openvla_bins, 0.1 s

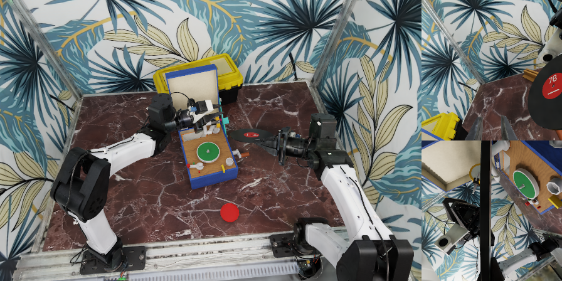R 144 4 751, -89 -14 44, 2 94 34, 3. L 24 -97 792, 94 -27 20, 29 95 -9, 22. Camera 882, -1 -55 -84

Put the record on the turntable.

128 128 129 128 129 128 0 126 141 133 146 137 139 60
